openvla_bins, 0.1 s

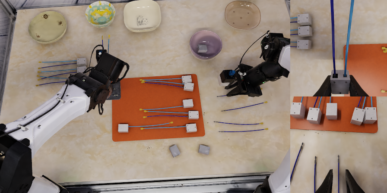R 286 -20 872, -53 39 75, -12 -91 39, 23. L -127 -31 846, -4 -10 99, 100 -4 4, 24. Camera 853, -4 -37 -93

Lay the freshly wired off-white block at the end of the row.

128 128 128 128 128 128 64 124 128 128 124 128 113 0
